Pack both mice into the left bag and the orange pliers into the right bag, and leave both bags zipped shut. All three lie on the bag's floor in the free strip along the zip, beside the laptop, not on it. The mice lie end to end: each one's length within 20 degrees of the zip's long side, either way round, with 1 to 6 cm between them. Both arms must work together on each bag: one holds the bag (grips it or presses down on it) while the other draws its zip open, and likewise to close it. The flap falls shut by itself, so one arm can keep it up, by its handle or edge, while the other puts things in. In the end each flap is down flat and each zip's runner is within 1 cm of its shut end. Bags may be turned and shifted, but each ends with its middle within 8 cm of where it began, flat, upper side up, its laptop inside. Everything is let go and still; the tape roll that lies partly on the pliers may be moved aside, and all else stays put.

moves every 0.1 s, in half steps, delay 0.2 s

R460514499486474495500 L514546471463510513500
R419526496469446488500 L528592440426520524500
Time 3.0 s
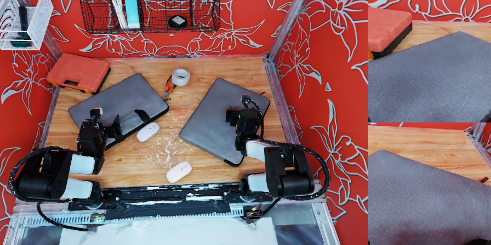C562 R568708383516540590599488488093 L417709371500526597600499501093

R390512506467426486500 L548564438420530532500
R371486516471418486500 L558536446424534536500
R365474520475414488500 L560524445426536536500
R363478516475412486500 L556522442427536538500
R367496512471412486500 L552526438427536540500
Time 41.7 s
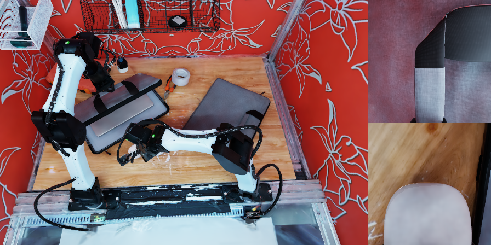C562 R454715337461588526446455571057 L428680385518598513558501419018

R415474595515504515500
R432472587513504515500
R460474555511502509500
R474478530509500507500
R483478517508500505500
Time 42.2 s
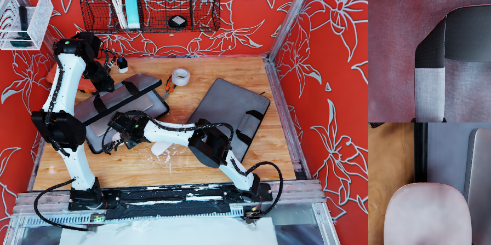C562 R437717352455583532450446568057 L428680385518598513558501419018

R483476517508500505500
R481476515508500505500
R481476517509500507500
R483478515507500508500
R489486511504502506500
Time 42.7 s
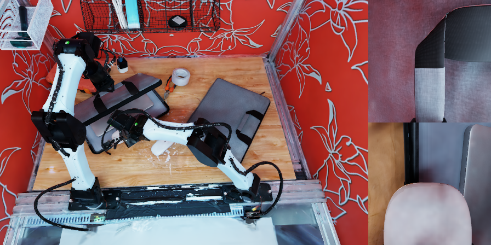C562 R436716354455583533449446567057 L428680385518598513558501419018

R490490507
R492492507
R494496504
hold
hold
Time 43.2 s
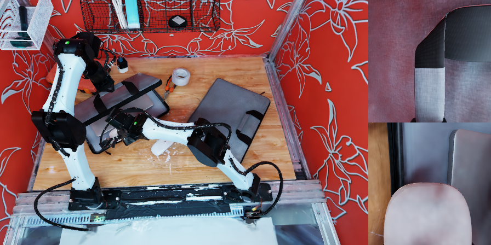C562 R435714355453581535451443566057 L428680385518598513558501419018

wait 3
R489518509
R475536518
R470550522
R476556524
R485542519
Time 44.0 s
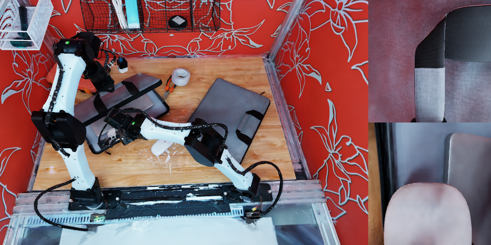C562 R431717356452580535451442566057 L428680385518598513558500419018

R489526517
R497514508
R500514502
R506514500498500496514
R508516499498500494512
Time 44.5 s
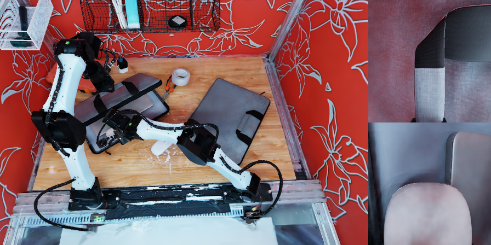C562 R428722360452580536452442566057 L428680385518598513558500419018

R519504491497500492507
R533494482495500490500
R557480460489498485500
R582468442482498479500
R598452417474492472500
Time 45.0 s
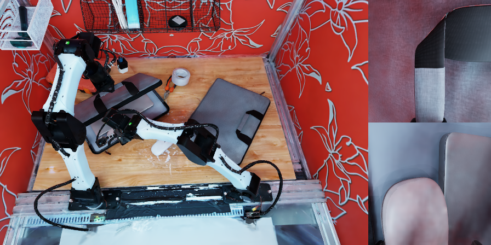C562 R428721360452579537453441565069 L428680385518598513558500419018

R604452394463488467500
R614456393455482463500
R633464398451478460500
R667474427447480456507
R693480450446482454507
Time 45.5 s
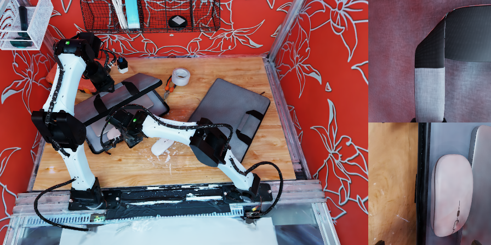C562 R441713349462589525443456570069 L428680385518598513558500419018

R697486475449488458508
R685488482451490462505
R643490477460492471505
R612490472464492477500
R575488462473492484500
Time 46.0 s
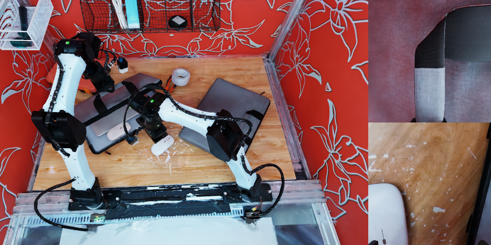C562 R469709350480598502435486575080 L428680385518598513558500419018

R549486456479492490500
R533484455483492493500
R529484458486494495500
R527484460486496495500
R527484462486496495500
